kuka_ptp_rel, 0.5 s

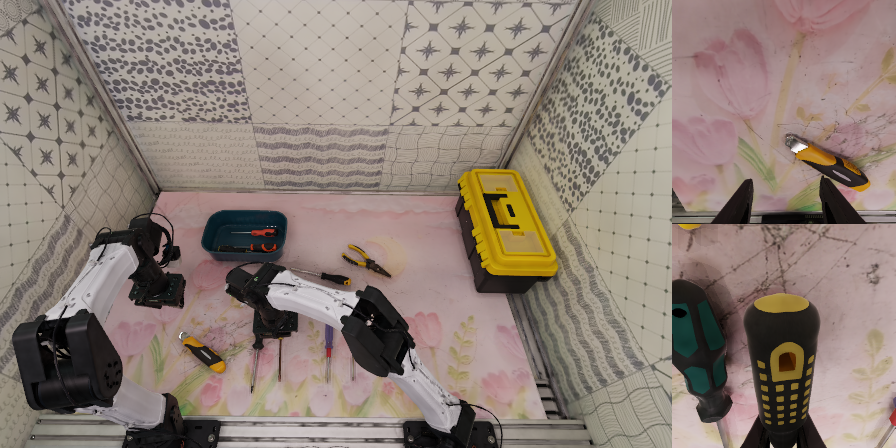R joints 61 133 116 -74 1 57, 218 86 44, -1 -3 -100, 7 -100 3, 19. L joints 10 89 71 -71 -1 10, 262 351 113, -1 0 -100, -2 -100 0, 49. Camera -119 -42 902, 63 -1 -78, 0 -100 1

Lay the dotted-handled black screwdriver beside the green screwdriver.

R: PTP_REL {A1 0.07, A2 1.10, A3 -3.55, A4 3.32, A5 0.33, A6 0.11}
R: GRIP(4.5)
